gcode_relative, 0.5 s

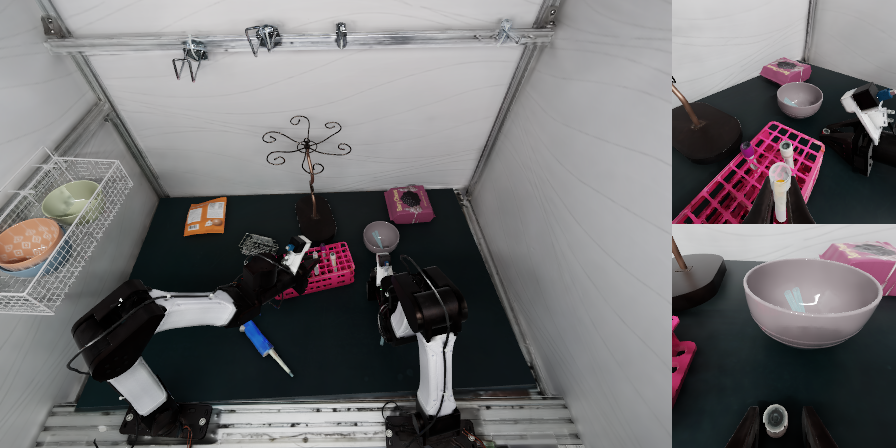R 423 -202 12, 92 16 -36, 17 -99 0, 33. L 367 -14 146, 72 -64 -28, -66 -75 0, 11. Camera -112 -110 876, 64 5 -77, 6 -100 -1

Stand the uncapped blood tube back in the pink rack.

T1 G91 G1 X-24.1 Y-5.2 Z63.5 A-0.4 B1.0 C-0.1 S34.1
T2 G91 G1 X0.9 Y-0.6 Z-42.5 A1.4 B1.1 C0.2 S0.0
